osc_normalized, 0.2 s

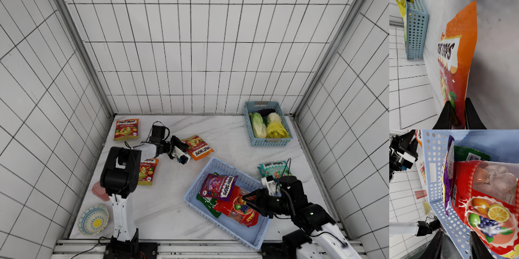R 160 -148 125, 34 73 -60, -27 -53 -80, 36. L 455 102 63, 35 -77 -53, -41 38 -83, 13. Camera -126 55 890, 65 0 -76, 0 -100 0

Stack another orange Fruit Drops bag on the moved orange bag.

[0.000, 0.000, 0.000, 0.000, 0.000, 0.000, 0.23, -0.001, 0.002, -0.002, -0.003, 0.004, -0.002, 1.00]
